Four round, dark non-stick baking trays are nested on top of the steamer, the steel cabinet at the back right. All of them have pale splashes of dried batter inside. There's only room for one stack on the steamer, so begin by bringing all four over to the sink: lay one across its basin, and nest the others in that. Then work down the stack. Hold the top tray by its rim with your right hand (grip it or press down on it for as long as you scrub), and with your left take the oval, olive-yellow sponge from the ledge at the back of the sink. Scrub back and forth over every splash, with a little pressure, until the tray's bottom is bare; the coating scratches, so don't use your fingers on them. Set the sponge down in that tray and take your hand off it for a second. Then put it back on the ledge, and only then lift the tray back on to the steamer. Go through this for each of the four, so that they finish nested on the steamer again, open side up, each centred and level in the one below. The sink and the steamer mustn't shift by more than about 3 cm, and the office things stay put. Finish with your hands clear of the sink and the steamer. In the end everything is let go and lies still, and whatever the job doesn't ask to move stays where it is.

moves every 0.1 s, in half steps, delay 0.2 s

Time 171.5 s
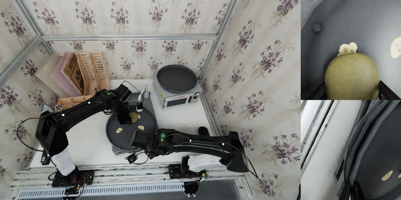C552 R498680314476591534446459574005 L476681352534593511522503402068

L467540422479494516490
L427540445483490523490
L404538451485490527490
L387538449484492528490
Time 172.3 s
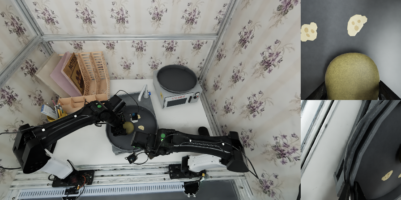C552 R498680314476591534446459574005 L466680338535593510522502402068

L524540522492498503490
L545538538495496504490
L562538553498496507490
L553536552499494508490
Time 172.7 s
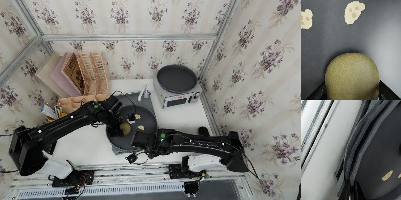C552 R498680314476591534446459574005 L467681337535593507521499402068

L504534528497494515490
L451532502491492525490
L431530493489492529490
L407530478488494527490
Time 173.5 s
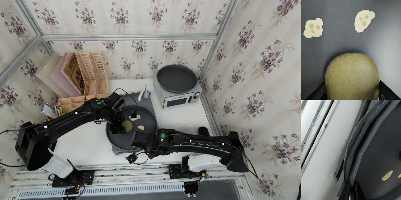C552 R498680314476591534446459574005 L463681339533594508522500402068

L534534489491498502490
L538534493493496501490
L536536497491494502490
L534536499490492503490
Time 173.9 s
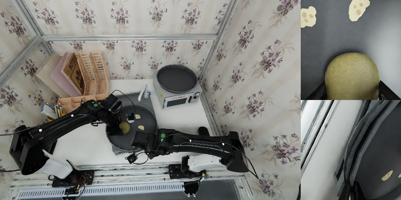C552 R498680314476591534446459574005 L466681338534594508520501402068

L533534500489494506490
L533534500489494506490
L527534499491494507490
L523534500491494507490
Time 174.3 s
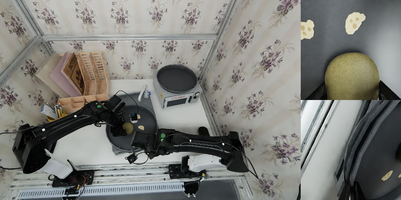C552 R498680314476591534446459574005 L471681338536593508521500402068

L521534501492494509490
L521534501492494509490
L517532502492494509490
L510532503492494509490
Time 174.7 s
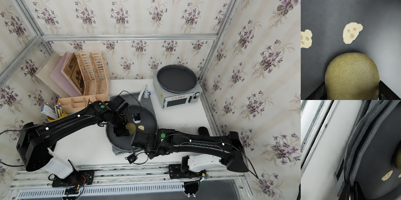C552 R498680314476591534446459574005 L474681338536593508521500402068

L504532502492494509490
L502530503492494509490
L502530503492494509490
L500500500500500500490
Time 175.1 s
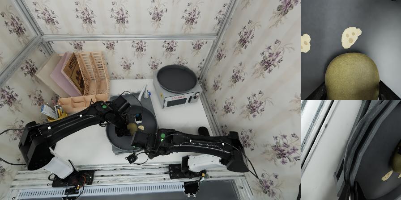C552 R498680314476591534446459574005 L475681338536593507522499402068

L500500500
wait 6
L528502506498500504490
L557502514496498505490
L583504522495498509490
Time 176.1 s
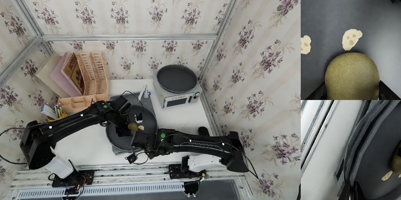C552 R498680314476591534446459574005 L476681338536593507522499402068

L563512519495494509490
L554512521496490508490
L554514521496490508490
L574514526496490508490
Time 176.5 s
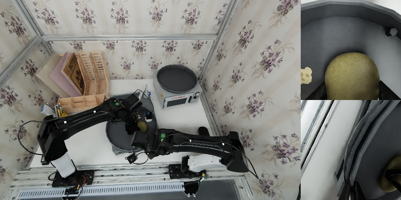C552 R498680314476591534446459574005 L489681340535593505519498402068

L558516523498492507490
L495520506497492515490
L438522492494492525490
L412524485492492529490
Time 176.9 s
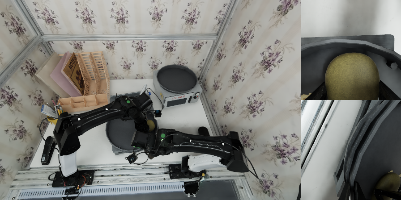C552 R498680314476591533446459574005 L499681343535593506520499402068

L391522473491494527490
L374522471491494525490
L386522477492494522490
L447522488494496512490
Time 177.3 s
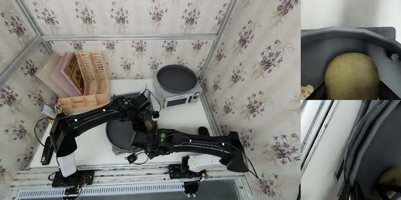C552 R498680314476591533447459574005 L490681340532595506522499402068

L509520495496498501490
L538520501498498497490
L565520505
L589518507
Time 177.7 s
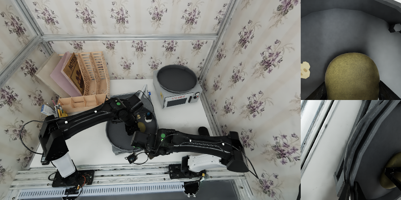C552 R498680314477591533446459574005 L488681339531595506522499403068

L575520508
L511522517497488510490
L448524525498480520490
L422526530498476524490
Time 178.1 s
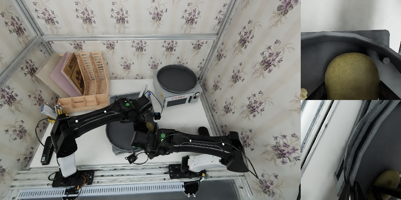C552 R498680314477591533446459574005 L498681339534594506521498402068

L399528533497474522490
L375528539497470522490
L382528534497472522490
L419526553501472517490
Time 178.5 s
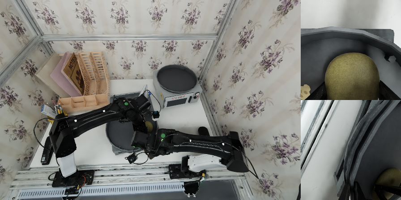C552 R498680314477591533446459574005 L493681342534594508527498404068

L454526568501474512490
L473526576503474508490
L485524595503470508490
L494524606502470509490
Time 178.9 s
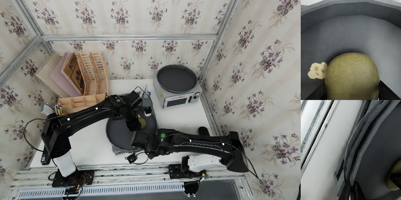C552 R498680314477591533446459574005 L486681348532594511536498407068

L493524589501474512490
L482528526493480513490
L470530465482486516490
L467532442478490517490
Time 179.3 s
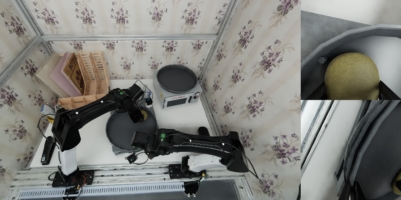C552 R498680314477591533446459574005 L489681360532593515545499411068

L462530418479490516490
L464530399482492516490
L466528407484494515490
L479528463491494515490
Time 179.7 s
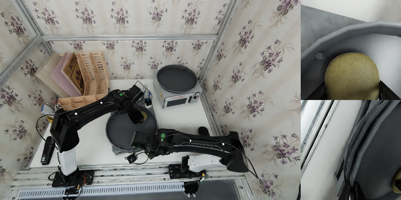C552 R498680314476591533447459574005 L488681354532594515547498412068

L487526525501492512490
L491526550506492511490
L499524577506492511490
L503524599505492509490
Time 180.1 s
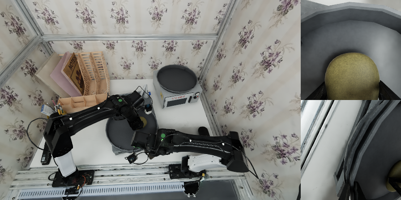C552 R498680314476591533447459574005 L488681348531594513546497411068

L497526584503494510490
L466528529494496515490
L446530479488498520490
L435532459483498521490
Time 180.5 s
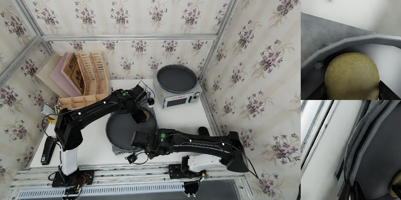C552 R498680314476591533447459574005 L492681359532593516548499412068

L432530454482496522490
L430530453482496522490
L433532453483496521490
L435530452483496521490
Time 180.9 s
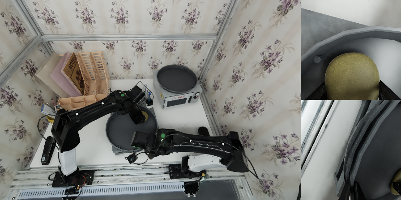C552 R498680314476591533447459574005 L489681356531594516548499412068

L437530455483496521490
L444530460485496519490
L447530461485496519490
L447530461485496519490
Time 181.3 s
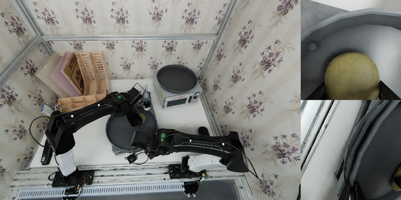C552 R498680314476591533447459574005 L486681353531594515548498412068

L448530459486496518490
L449530464486496518490
L453528468485496519490
L456528473485496519490
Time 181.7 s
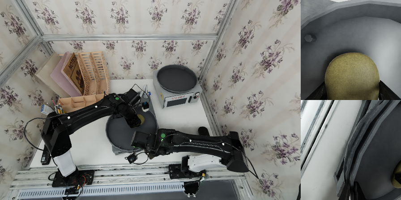C552 R498680314476591533447459574005 L483681351531594515548499412068

L458528475485496519490
L460528475486496518490
L500500500500500500490
L500500500
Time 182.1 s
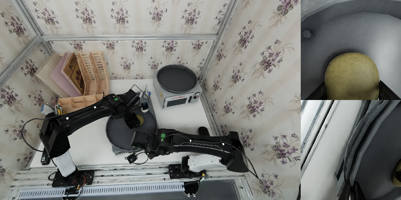C552 R498680314476591533447459574005 L483681350531594515548498412068

hold
L494502499
L496502498
L496502498
L496502498
L496502498
L498502497
L498502497
L498502497
L498502497
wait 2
L499500498498500501520
L499500498500500500520
L500500500500500500518
L510490510505500496500
L511488511505500494500
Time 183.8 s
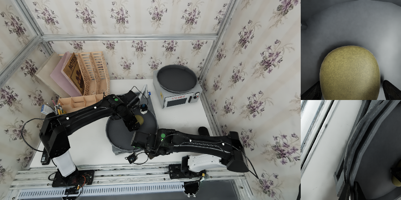C552 R498680314477591533446459574005 L481683349528595512547497412086

L511488511505500494500
L506470508503500498500
L501450504
L492416499500500503500
L479396493498500507500
L478422492496500508500
